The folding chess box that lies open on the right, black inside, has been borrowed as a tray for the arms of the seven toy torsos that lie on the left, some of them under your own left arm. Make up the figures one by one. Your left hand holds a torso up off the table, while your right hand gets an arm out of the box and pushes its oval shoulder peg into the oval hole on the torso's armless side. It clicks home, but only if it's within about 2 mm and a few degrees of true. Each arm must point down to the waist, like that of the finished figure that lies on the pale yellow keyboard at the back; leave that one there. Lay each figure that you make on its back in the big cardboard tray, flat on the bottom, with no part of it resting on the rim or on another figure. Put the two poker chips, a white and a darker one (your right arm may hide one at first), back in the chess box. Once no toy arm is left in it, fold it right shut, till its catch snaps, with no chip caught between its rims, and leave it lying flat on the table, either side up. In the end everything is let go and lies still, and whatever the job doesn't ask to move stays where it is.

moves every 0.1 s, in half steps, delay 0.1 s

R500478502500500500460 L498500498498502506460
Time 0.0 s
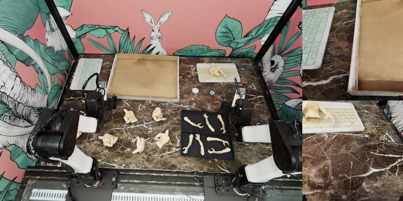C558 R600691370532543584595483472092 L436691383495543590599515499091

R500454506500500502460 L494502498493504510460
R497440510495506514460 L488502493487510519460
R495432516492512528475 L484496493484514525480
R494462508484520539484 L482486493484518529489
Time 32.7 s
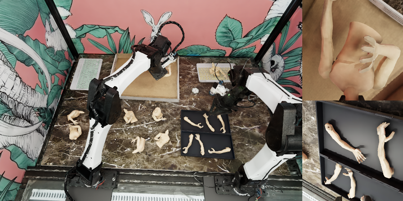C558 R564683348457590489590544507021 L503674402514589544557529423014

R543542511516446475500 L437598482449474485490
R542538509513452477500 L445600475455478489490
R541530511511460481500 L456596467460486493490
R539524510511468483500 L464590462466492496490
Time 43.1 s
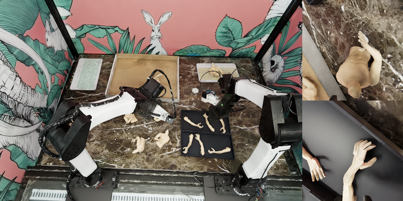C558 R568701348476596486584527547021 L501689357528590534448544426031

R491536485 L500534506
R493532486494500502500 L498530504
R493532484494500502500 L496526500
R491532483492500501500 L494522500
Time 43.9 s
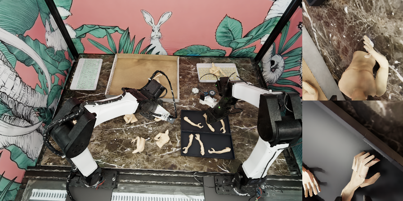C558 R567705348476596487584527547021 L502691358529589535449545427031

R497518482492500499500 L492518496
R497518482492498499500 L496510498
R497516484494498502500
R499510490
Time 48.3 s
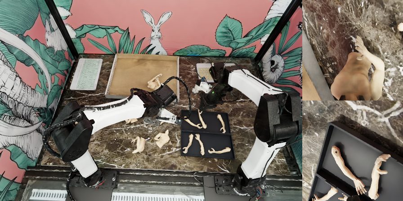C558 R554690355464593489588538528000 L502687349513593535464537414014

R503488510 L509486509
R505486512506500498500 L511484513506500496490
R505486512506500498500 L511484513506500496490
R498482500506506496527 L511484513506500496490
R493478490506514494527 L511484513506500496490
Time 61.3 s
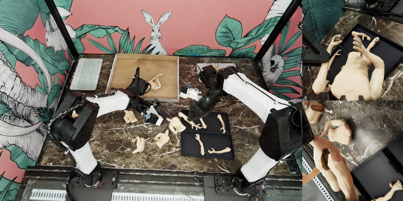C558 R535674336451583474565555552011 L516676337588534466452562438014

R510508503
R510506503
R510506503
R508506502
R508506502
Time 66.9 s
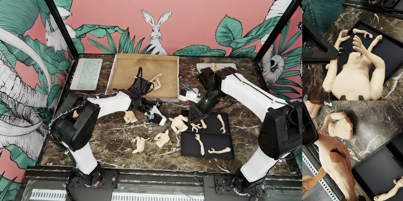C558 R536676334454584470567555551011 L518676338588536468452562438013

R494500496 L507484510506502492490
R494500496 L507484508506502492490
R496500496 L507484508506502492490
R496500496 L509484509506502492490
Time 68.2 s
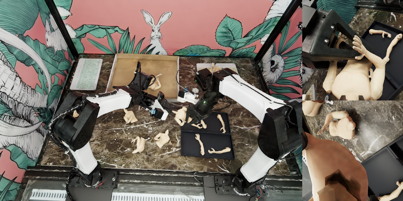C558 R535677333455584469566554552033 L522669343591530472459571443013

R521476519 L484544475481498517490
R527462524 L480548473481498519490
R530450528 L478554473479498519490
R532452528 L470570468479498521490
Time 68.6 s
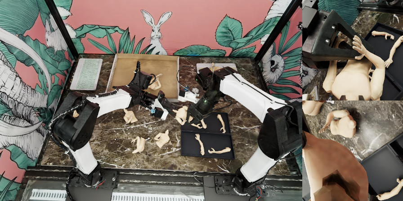C558 R535674333455584469566555551033 L522668343592528472460572443013

R531460524 L462584462479498521490
R536472508500512494494 L463572490481492521490
R540476501499524488494 L471552520483488521490
R547478493499536482500 L475532551485484521490
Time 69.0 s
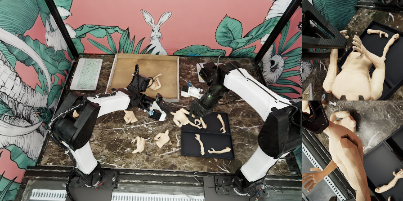C558 R538670335454584470568555549030 L520671343592528472460570441013

R553474483500544476500 L475528573485480523490
R550476477497538478500 L472536566486478525490
R552480467489542477500 L463542578488472529490
R550484467489544479500 L459552578484470533490
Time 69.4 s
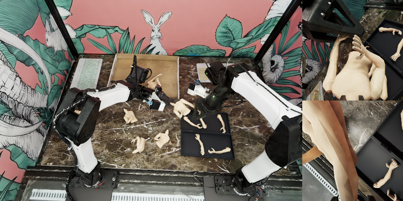C558 R542668335456588479579548538028 L520666353593525475464571440013

R546486477493540482500 L467556554480478531490
R545486489499542480500 L467548544478482529490
R547488493501546480500 L467544542476484529490
R542492497503540482500 L470546532476486527490
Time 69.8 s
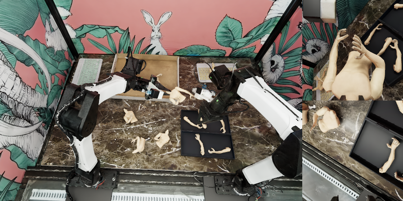C558 R546667329460589480587544521028 L516664367594530487468571437013

R544494499503542482500 L461546540476484527490
R546498503505546480500 L455550539472482526490
R544500507505540482500 L462552530474486524490
R544500509507544482500 L456552533472484524490
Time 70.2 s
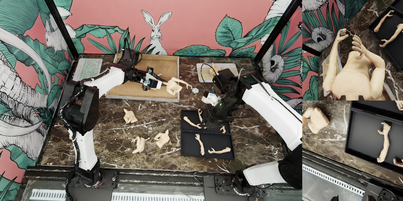C558 R549668325463592483593538503028 L512662378594533494471570434013

R545502511507548482500 L454554537472484524490
R541502513507542484500 L460554528473486522490
R543504513507544482500 L452556531470484524490
R543506513507548482500 L448558531468484524490
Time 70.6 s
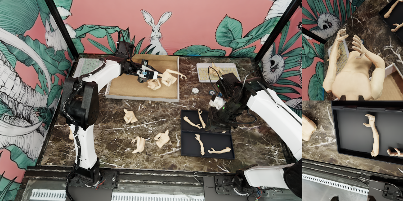C558 R553669322467594487594531486028 L507661388594535501475568431013

R541506513509542485500 L454558523471486522490
R543506513509544485500 L446564527469484522490
R543510515509548483500 L442568526467484522490
R541510517507542484500 L453566519469486522490
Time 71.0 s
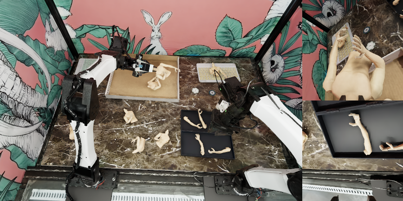C558 R556671320471595490592525469028 L501660397592538507479566428013

R541512515507544482500 L445568521467486522490
R543514515507548482500 L439572518465484522490
R539512514509542485500 L449570513465488520490
R541512515509546483500 L439578512463486520490
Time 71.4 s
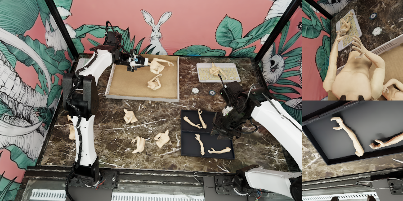C558 R559675318475597492586518452028 L493661406590541513483563425013

R543514515507548482500 L437582512461486520490
R541514517507542482500 L448578503463488520490
R543516515507544482500 L440584502461488520490
R543520513507548480500 L434586500459486517490
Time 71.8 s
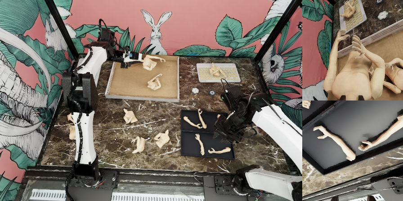C558 R562678316480598493577511437028 L485664414588544518487559420013

R541516513509542483500 L444582494461490516490
R543518513507544482500 L436590492459488515490
R545520513507548480500 L434592492459488515490
R541516515507542482500 L447584485461490516490
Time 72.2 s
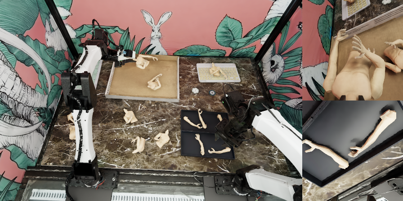C558 R565682314484599493565505424028 L475668420585548522491554417013

R543518511509544481500 L443594482459490515490
R543520511509546479500 L441598480459490513490
R543518511509542481500 L451594477461492512490
R541516513509542481500 L462604470461494512490
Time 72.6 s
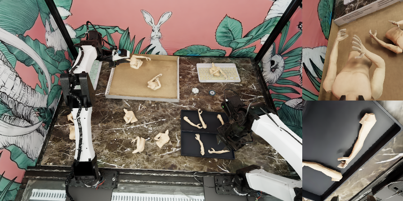C558 R569687312490599492550498414028 L466674424582551525496550413013

R539512514511538483500 L476604464465496510490
R539512512511536483500 L486600461467500510490
R537508514511532483500 L490602461469500508490
R533502518511524485500 L492590461469500508490
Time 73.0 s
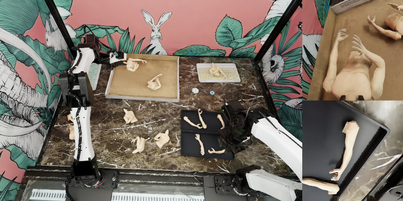C558 R571690310493599492537495407028 L462680425581553526498547412013

R529498520511518487500 L495588460469500508490
R525494520511512489500 L495586460471502508490
R525494520511510491500 L497588458471502508490
R523494519511508491500 L497590458469502508490
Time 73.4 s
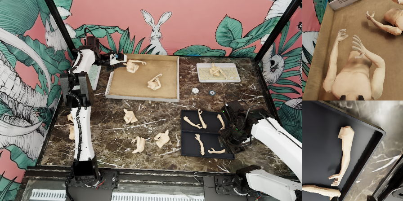C558 R572691310495600493531494405028 L462683426581553526498547412013

R523494519511506491500 L497590458469502508490
R519494515508504493500 L497588458469502508490
R513496511506502494500 L497584456472502506490
R507496508 L497580454472502506490
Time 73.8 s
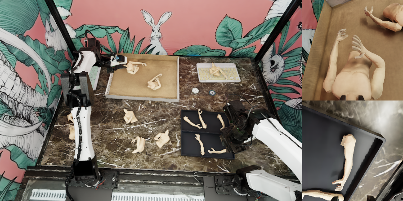C558 R574691311498600496528496404028 L462686426581553526498546411013

R502496506 L497574454470500506490
R500498504 L497564456472502506490
R498498502 L497560458472502506490
R498498502 L497560456472502506490
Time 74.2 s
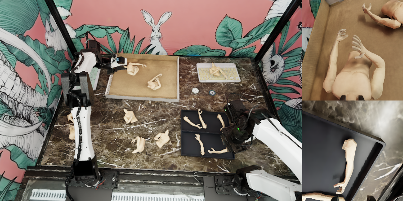C558 R575691312500600497528497404028 L462688426581553526498546411013

L497560456472502506490
L499556456472500506490
R498498502 L498546462474500504490
L500528472480500503490
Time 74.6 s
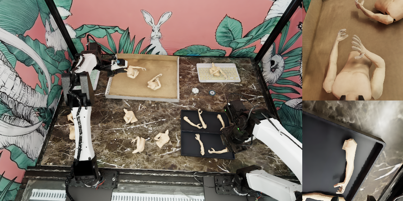C558 R575691312500600497528497404028 L461693423580556522497541409013

L501510482488500501490
L503498490
L502492496
L502490498
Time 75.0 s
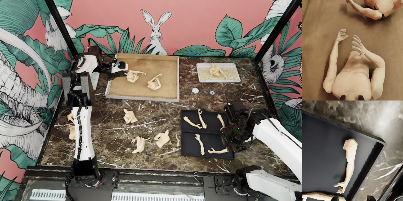C558 R575690312499600497528497404028 L461697420579559519496535406013

L502490500
L502490502
L502490502
L502490502
L502490502
L502490502
L502492502
L500492502
L500494500502500500515
L500494500502500500515
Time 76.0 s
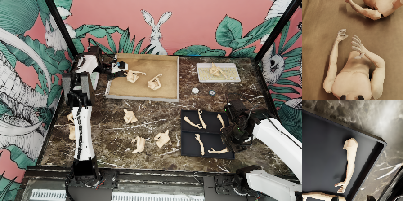C558 R575690312499600497528497404028 L461697420579559518496534406014

L498478500504500500513
L496462502508500501500
L484430499514500501500
L470404498518502501500
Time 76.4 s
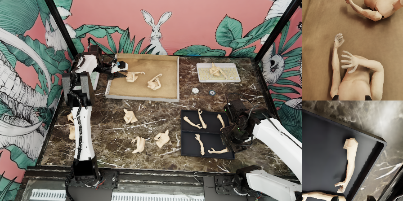C558 R575690312499600497528497404028 L461695420579559519496535407027

L487390487506498502500
L509388479494494502500
L540408462480490503523
L559428450468486504523
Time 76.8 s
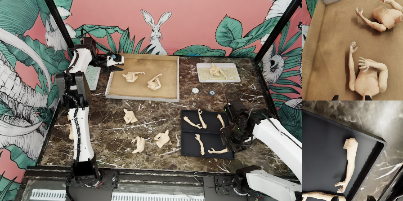C558 R575690312499600497528497404028 L459680419578558523498539408032

L564452446464484506513
L558472440459480507500
L550484439457476509500
L539488446461474512500
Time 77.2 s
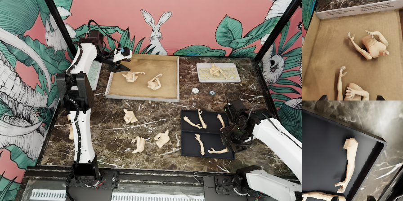C558 R575690312499600497528497404028 L470670411577562517502525403050

L542482444463472512500
L540482438465472514500
L536484442467472512500
L534484442469470514500
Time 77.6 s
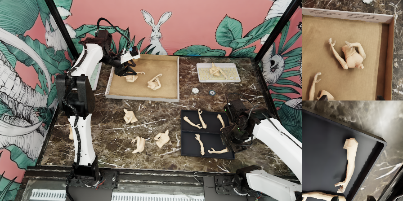C558 R575690312499600497528497404028 L478666400572568512511507401050

L532490440467468514500
L527494446471470514500
L526498441471468514500
L524502437469466514500
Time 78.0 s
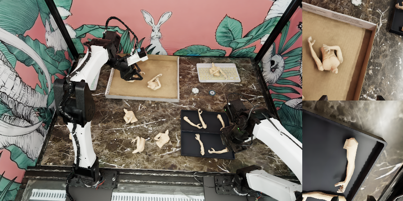C558 R575690312499600497528497404028 L484663389568573509522492403050

L517504445473470514500
L517506445475468514500
L514510439475464516500
L509514444477468515500
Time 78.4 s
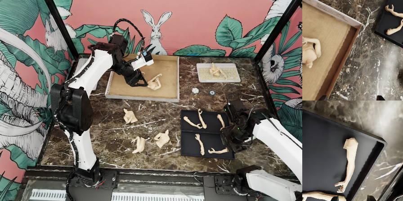C558 R575690312499600497528497404028 L489663377563578506534479408050

L509512444479466517500
L507516446479464517500
L503520454481468517500
L503522450481466517500
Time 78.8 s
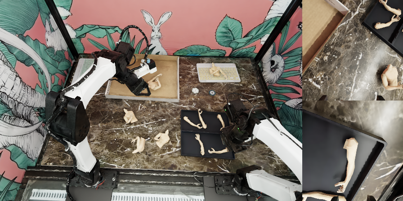C558 R575690312499600497528497404028 L491664365556583502547470417050

L497526446481462519500
L495526452483466517500
L495526450485464517500
L491528449485460519500
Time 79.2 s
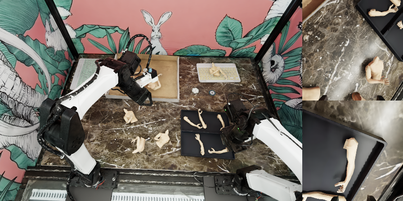C558 R575690312499600497528497404028 L492667354550586499560464428050

L491530457487466519500
L489532455487464519500
L483538453487460521500
L481536457489464519500
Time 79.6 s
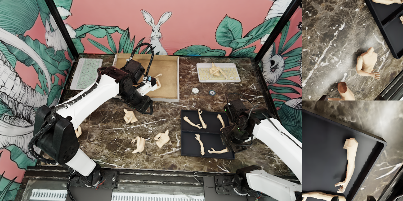C558 R575690312499600497528497404028 L491671344544590497572463442050

L479536457491462519500
L477538456491460521500
L478538461493464520500
L476538464495464520500
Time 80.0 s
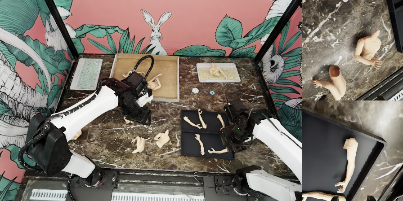C558 R575690312499600497528497404028 L489676333536593495583465457050

L474536472497464520500
L474536474499466520500
L477532481499470516500
L481528489501474514500
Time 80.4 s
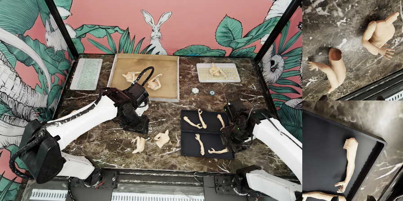C558 R575690312499600497528497404028 L485681325529595494591470470050

L482524495503478512500
L486520497505482512500
L486518499505484510500
L488518501505486510500
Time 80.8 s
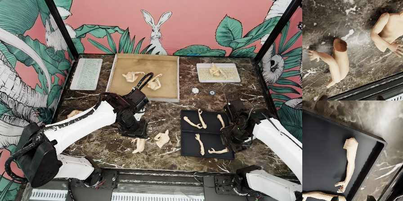C558 R575690312499600497528497404028 L483684321526596494594473479050

L486518501505486510500
L486518499505488510500
L488516503505490508500
L492512507505492508500
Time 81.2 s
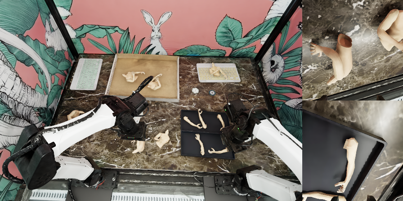C558 R575690312499600497528497404028 L482685319524597494596475484050

L493510512506494506500
L495508512508496506500
L495508512508498506500
L493508512508498506500
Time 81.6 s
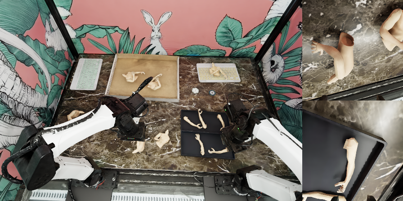C558 R575690312499600497528497404028 L482686319524597495596476486050

L493508510506498504500
L496506506
L498504504
hold
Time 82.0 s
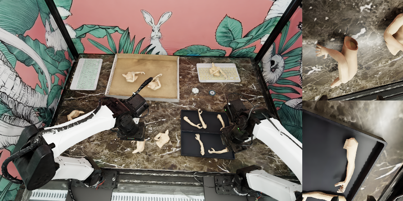C558 R575690312499600497528497404028 L481686320522598497597478486050

hold
hold
hold
R500512502 L502516496
R500526502 L502532494496502498500
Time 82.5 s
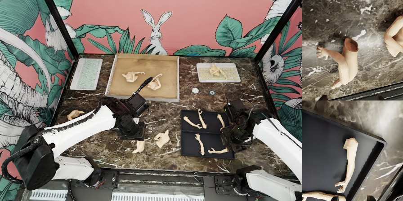C558 R575690312499600497528498404028 L481687321521598498597478486050

R500548502 L507558490
R500566496 L511566491496502496500
R500564496 L516562495496502494500
R500554500 L522548499499502492500
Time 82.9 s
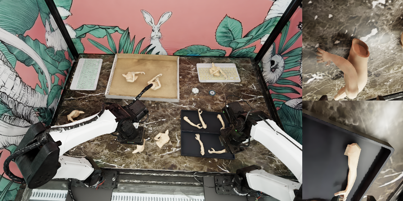C558 R575696313499600497528497404028 L480696318519598496597480486050

R498546502 L526538504501502492500
R500542498 L524532502501502492500
R500536496 L520528499500500494500
R500532494 L516522499
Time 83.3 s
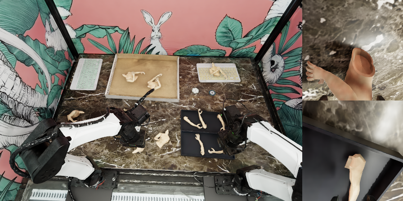C558 R575702313499600498528498404028 L481702318521598496597479485050

R501528492 L516520499
R501528490 L512520499
R501528488 L510514497
R501530488 L506508496
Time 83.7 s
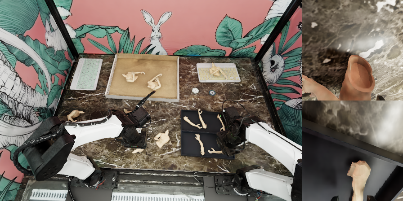C558 R575705314499600499528500404028 L483705318522598497596478485050

R501526486 L506504498
R501520488 L504504498
R501514488 L502504496
R501514486 L502504496
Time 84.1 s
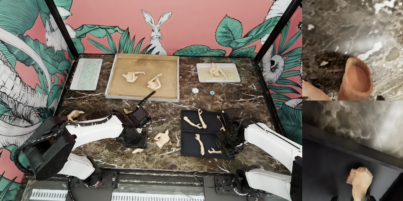C558 R575707314499600500528500404028 L483705319523597498596477485050

R501512484 L502502496
R501512484 L502502496
R503510486
R501506492
